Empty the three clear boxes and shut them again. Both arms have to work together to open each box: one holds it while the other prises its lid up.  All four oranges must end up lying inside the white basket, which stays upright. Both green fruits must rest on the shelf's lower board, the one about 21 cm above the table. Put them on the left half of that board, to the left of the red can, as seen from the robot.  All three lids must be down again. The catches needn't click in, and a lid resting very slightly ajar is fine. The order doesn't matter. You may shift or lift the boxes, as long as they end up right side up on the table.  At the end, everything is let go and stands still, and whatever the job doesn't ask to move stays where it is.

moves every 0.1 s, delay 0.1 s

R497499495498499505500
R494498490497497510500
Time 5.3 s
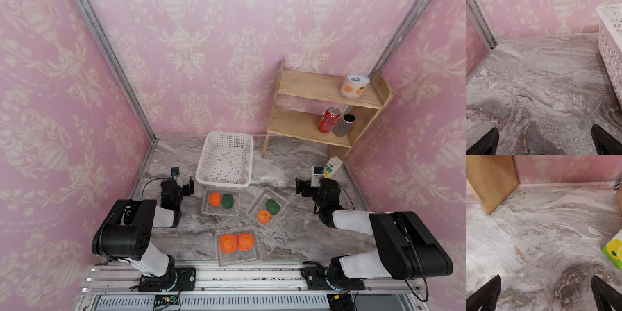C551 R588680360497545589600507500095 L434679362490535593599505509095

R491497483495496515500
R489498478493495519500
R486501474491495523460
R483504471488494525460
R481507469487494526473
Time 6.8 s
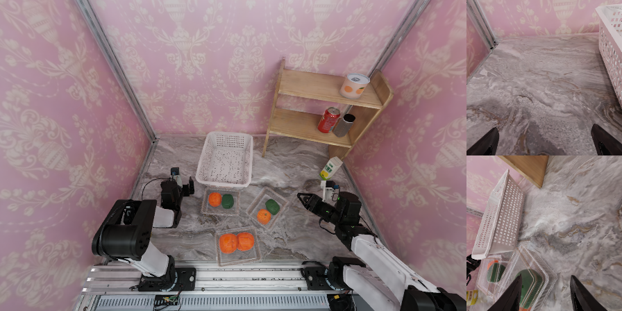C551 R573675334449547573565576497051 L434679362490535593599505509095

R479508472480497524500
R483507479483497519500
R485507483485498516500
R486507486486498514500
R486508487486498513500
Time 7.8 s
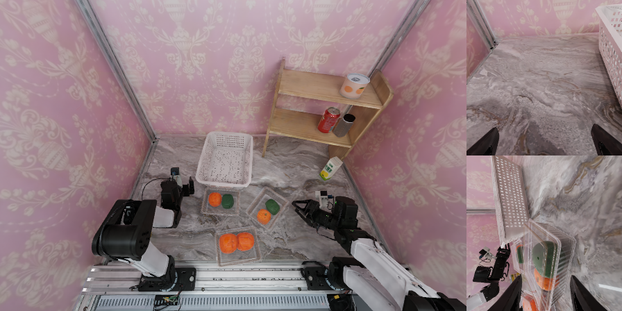C551 R564678325434546559538589473051 L434679362490535593599505509095

R492503496495498505500
R493500497497498504500
R494498498499498503500
R495499497499497502500
R496499497499498502500
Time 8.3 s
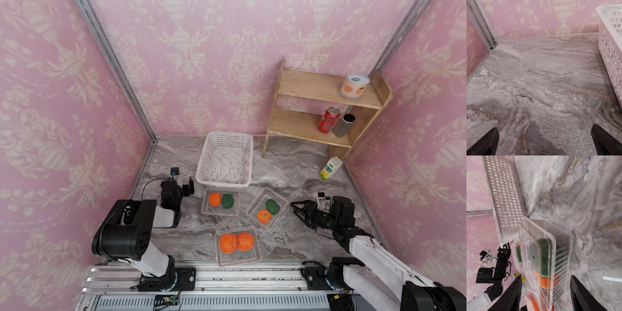C551 R563680325432547556535588468051 L434679362490535593599505509095

R496499497499498502500
R496499497
R497500498
R499500499
hold
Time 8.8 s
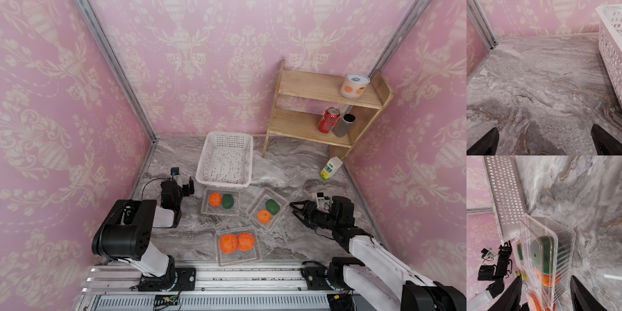C551 R562680324431547555534588468051 L434679362490535593599505509095

hold
hold
hold
R497504503
R492507506
R489509510
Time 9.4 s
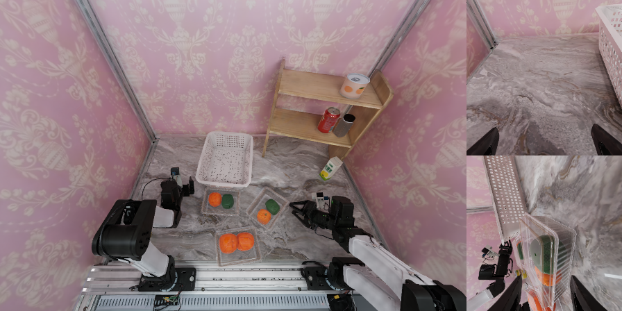C551 R560680324429546554533589468051 L434679362490535593599505509095

R490509513
R493506516503504499500
R494502517505504499500
R495501517505504499500
R494502517504504498500
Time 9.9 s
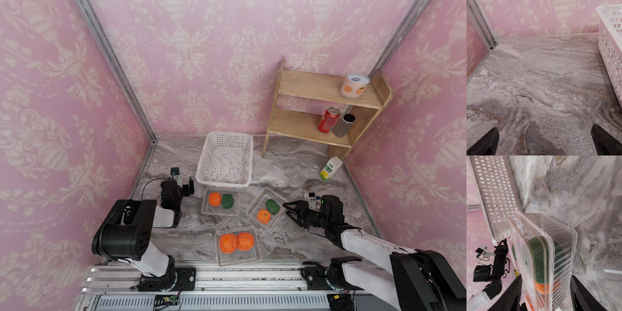C551 R556685326428548551533588465051 L434679362490535593599505509095

R497500514504504498500
R500497512504504499500
R503494511505504499495
R503495509504503499495
R503497507503503498490
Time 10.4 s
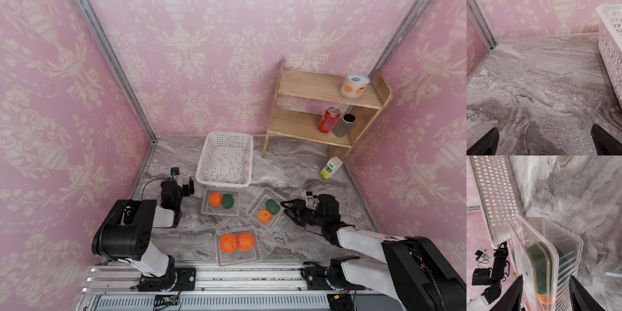C551 R554686328429547552533588467046 L434679362490535593599505509095

R503499506502503498490
R502499505502502499490
R501498503501501499490
R500499502501500500490
R500499501500500500490
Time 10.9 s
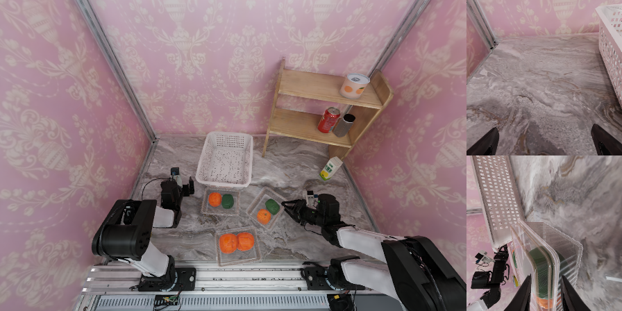C551 R555686330431547555534588467029 L434679362490535593599505509095

R500499501500500500490
R500500500499500500490
R500500500499500500490
R500500499499500500495
R500500499500500500495
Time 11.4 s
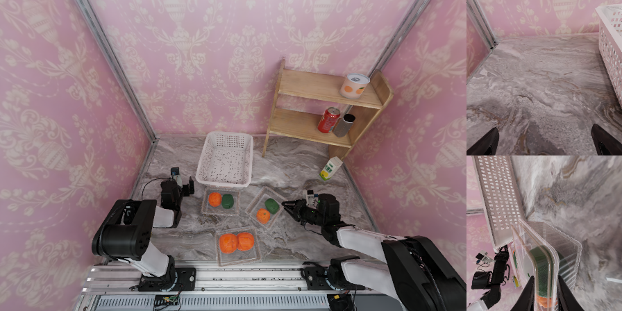C551 R555685330431547555534588468023 L434679362490535593599505509095

R505500512500500500495
R509501525500500500505
R513501537
R516501540
R511501525
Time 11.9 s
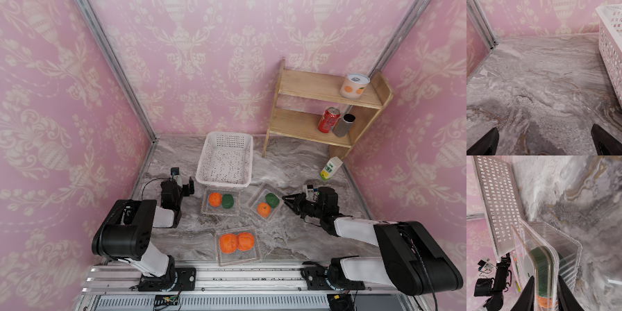C551 R558685341432547556533588466023 L434679362490535593599505509095

R510501523500498500500
R510502525
R509502522
R511502525
R511503525
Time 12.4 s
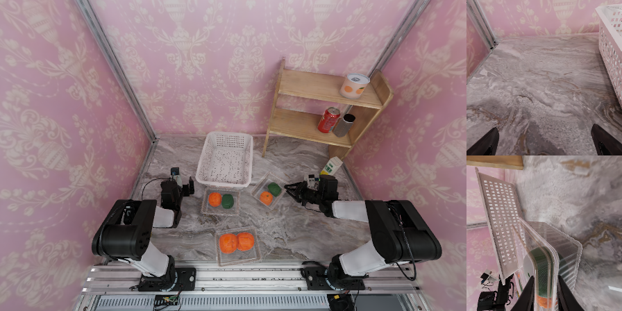C551 R562685352433547557533588466023 L434679362490535593599505509095

R509502521
R510503520500499501500
R508503516
R509503519
R508503515
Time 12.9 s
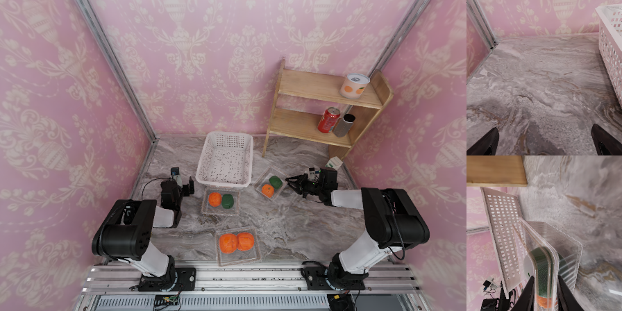C551 R566685363433547557533588466023 L434679362490535593599505509095

R507504511
R505504508
R505504508
R505504507
R505504506
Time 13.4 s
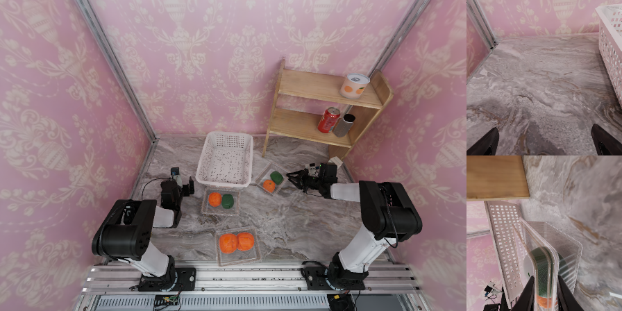C551 R568685368433547557533588466023 L434679362490535593599505509095

R505504505
R505504505
R504504504
R503504502
R503504499
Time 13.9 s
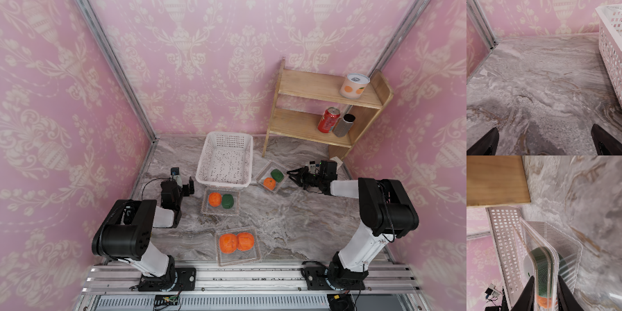C551 R569685371433547557533588466023 L434679362490535593599505509095

R502504498
R502504498
R502504498
R501503498
R500503498
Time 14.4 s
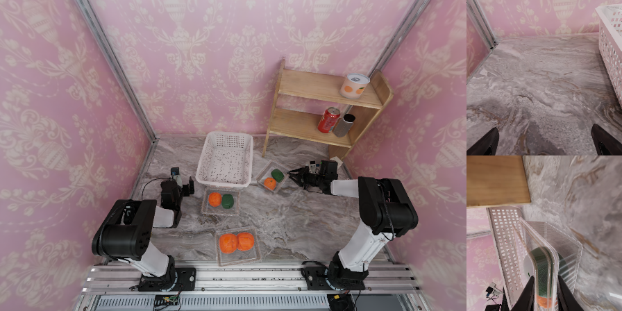C551 R570685371431546556533589467023 L434679362490535593599505509095

R500503498
R500503499
R500503498
R500502499
R500502499
R500502499
R500502499
R500502499
R500502499
R500502499
R500502499499501500528 L498498496499500501500
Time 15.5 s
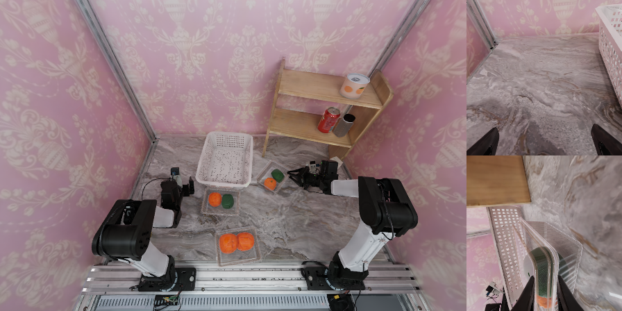C551 R570685371431546556533589467023 L434679362490535593599505509095

R500502499499501500528 L495496491497499502500
R500500500500501499517 L494495487496499503500
R500497501 L494493484496499504500
R506492496 L493496483494499505500
R512487491 L492500480492498506500
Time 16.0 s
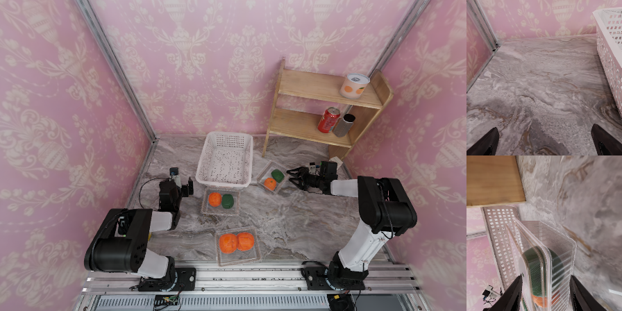C551 R570687370431548555533588464050 L434676359490536593599507508095

R517481488 L492500478491498507500
R519475488505499500500 L492500475491498507500
R511477491505497500500 L495500472490499508500
R502484493504496501500 L497501470489499509500
R497489495503496501500 L502502467487500510460
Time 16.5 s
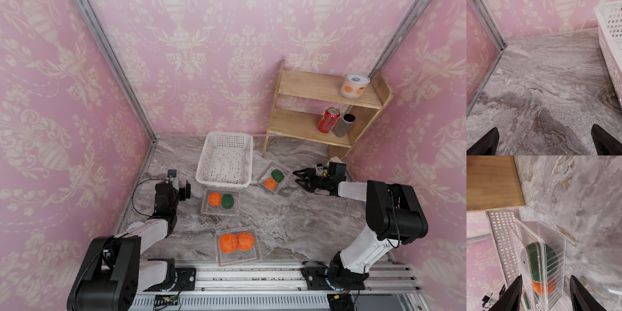C551 R576684366434549556532587462050 L432671351486539591598515509095

R497490497504497501500 L506503465486501511460
R497489499505497501500 L513504462485503512473
R498488499505497500500 L516505459484504512494
R498488501505498500500 L519505458483506513500
R499490502504498500500 L520504458483506513500
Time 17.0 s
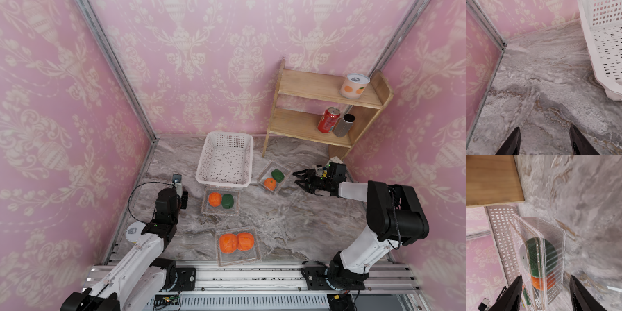C551 R575684365432548555532587464050 L439667341487545589597526501051

R500495501 L515501465485505512500
L516498467487506511500
R501500502 L516497466488506511500
R501500502 L514497470491505509500
L515495470492506509500
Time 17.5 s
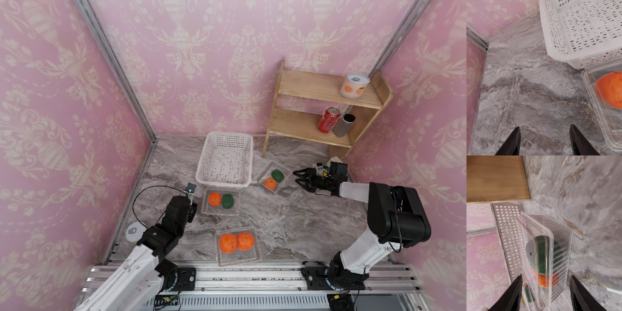C551 R575682365431547556533588466050 L451665329495555583591537481051

L514496469492506509500
L511494474494505508500
L513493473494506507500
L514493471495507508500
L515492472495508508500
